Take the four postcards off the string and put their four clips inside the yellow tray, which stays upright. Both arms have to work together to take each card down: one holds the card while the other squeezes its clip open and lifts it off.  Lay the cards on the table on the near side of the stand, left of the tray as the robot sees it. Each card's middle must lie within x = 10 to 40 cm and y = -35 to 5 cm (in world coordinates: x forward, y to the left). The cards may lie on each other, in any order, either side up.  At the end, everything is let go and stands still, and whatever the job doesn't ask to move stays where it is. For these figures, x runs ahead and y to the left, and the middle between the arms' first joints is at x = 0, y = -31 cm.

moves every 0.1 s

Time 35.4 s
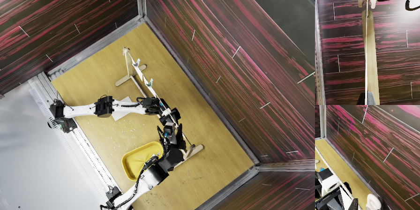C577 R521804300528531591593467482021 L524842299546456423417510445001

R504483499503509499490 L501502501
R502481499503506498490 L501503501
R499480499503503498490 L502506501
R499482502503501498490 L503508501
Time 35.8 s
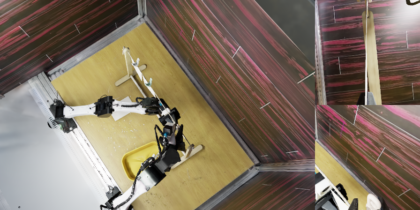C577 R521799299535529589591466475021 L523842299545454423418512445001

R500488504 L504510500
R500492505 L504511501500500503500
R500493506 L505512501500500504500
R499495505 L505513501500500504500
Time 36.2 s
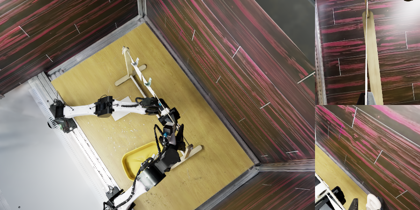C577 R521796299536528589590466474021 L523841299544454423418513444001

R498497505 L506513501500500505500
R498500504 L506514500500500505500
R499498505 L507513501500500505500
R499497505 L507513501500501505500
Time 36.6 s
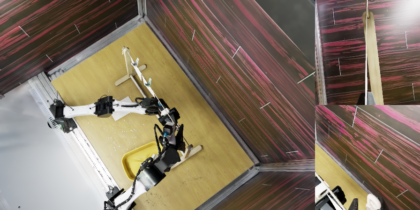C577 R521796299536529589591466474021 L523842299544454423418513444001

R499497505 L506511501500501505500
R499497504 L506511501500501505500
R500497503 L504507500501500504500
R500497502 L504507500501501504500
